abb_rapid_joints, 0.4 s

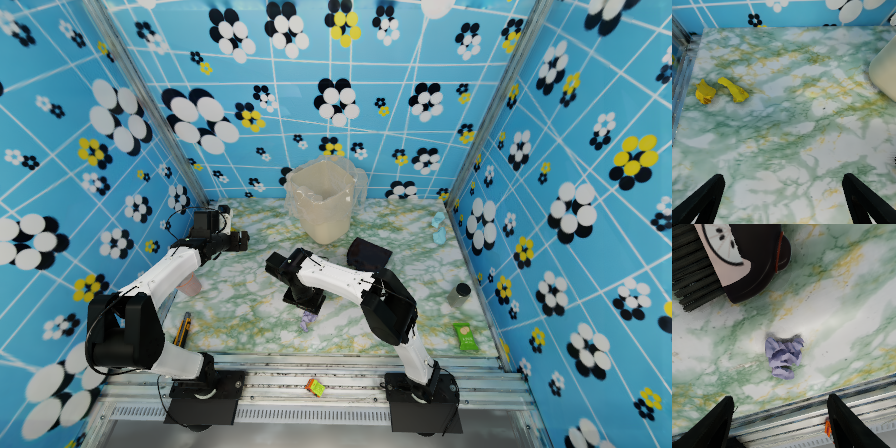R joints 59 118 99 -71 0 81, 204 34 93, -1 0 -100, -38 -93 1, 74. L joints 0 87 60 -20 0 0, 418 300 163, 69 0 -72, 0 -100 0, 93. Camera -116 -71 874, 65 2 -76, 2 -100 -1
T_ROB_R: MoveAbsJ [59.3,118.2,99.0,-71.1,0.0,80.7], vmax, fine, tool0;
T_ROB_R: g_MoveTo 73.7;
T_ROB_L: MoveAbsJ [-0.3,86.5,60.2,-19.6,0.0,-0.5], vmax, fine, tool0;
T_ROB_L: g_MoveTo 92.8;

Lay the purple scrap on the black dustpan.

T_ROB_R: MoveAbsJ [59.3,119.2,99.8,-71.9,-0.1,80.8], vmax, fine, tool0;
T_ROB_R: g_MoveTo 73.6;
T_ROB_L: MoveAbsJ [-0.2,86.4,60.0,-20.0,0.1,-0.3], vmax, fine, tool0;
T_ROB_L: g_MoveTo 93.4;
